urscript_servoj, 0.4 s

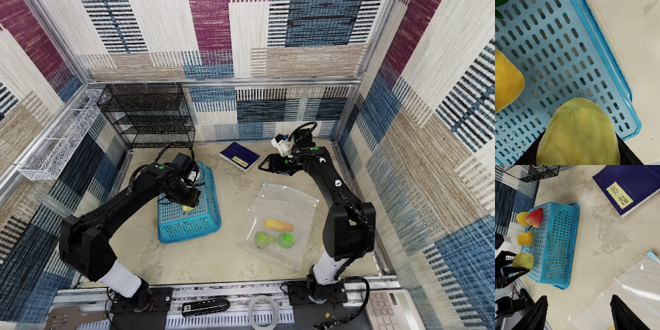R joints 6 96 84 -46 -43 8, 394 -155 219, 32 71 -63, 29 -70 -65, 60. L joints -27 94 81 -65 -1 -8, 306 150 145, 17 -7 -98, -33 -94 1, 58. Camera -110 -75 883, 62 -1 -79, -4 -100 -2
servoj([0.1015, 1.6712, 1.4701, -0.8066, -0.7486, 0.1437]) # right
rq_move(89) # right
servoj([-0.4780, 1.6415, 1.4129, -1.1314, -0.0245, -0.1376]) # left
rq_move(94) # left

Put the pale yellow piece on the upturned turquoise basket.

servoj([-0.4853, 1.6559, 1.4053, -1.1057, -0.0360, -0.1504]) # left
rq_move(35) # left
